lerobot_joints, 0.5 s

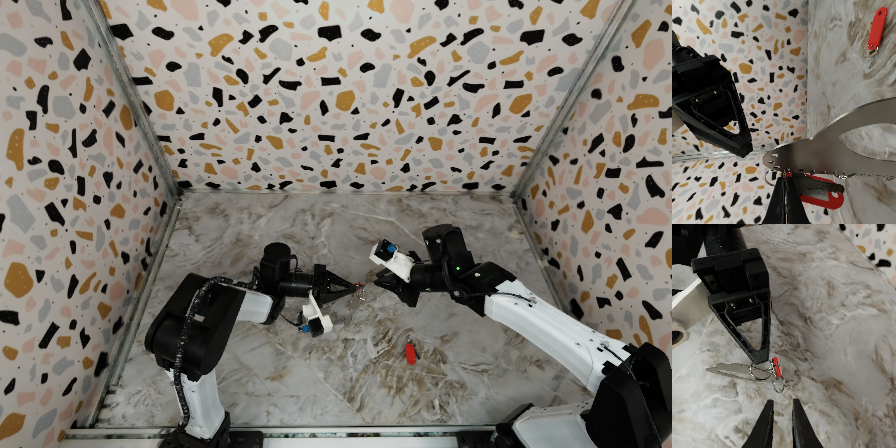R joints 30 81 60 -23 -26 -27, 300 -44 187, 34 70 -63, 92 -39 7, 14. L joints -22 106 43 49 71 106, 300 21 145, -4 -100 -8, 4 8 -100, 2. Camera -115 75 875, 64 -2 -77, -1 -100 2
{"right_j1.pos": 30.0, "right_j2.pos": 81.1, "right_j3.pos": 59.9, "right_j4.pos": -23.0, "right_j5.pos": -25.9, "right_j6.pos": -27.5, "right_grip.pos": 15, "left_j1.pos": -21.5, "left_j2.pos": 105.9, "left_j3.pos": 42.5, "left_j4.pos": 49.0, "left_j5.pos": 70.8, "left_j6.pos": 106.0, "left_grip.pos": 2}

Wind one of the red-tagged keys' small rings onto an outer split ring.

{"right_j1.pos": 33.6, "right_j2.pos": 87.4, "right_j3.pos": 72.7, "right_j4.pos": -41.6, "right_j5.pos": -18.1, "right_j6.pos": -51.4, "right_grip.pos": 15, "left_j1.pos": -21.1, "left_j2.pos": 107.0, "left_j3.pos": 49.0, "left_j4.pos": 29.8, "left_j5.pos": 78.0, "left_j6.pos": 118.5, "left_grip.pos": 0}
